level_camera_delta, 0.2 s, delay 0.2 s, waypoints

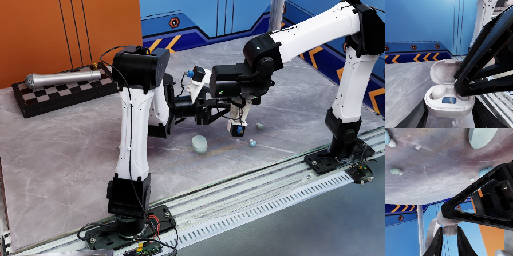R 107 622 948, -21 64 74, -97 -20 -11, 19. L 91 658 965, 98 -2 18, 18 -2 -98, 57. Camera 790, 0 61 79, 100 0 0

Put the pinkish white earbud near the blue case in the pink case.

R499503500499501500494 L500501500498500501490
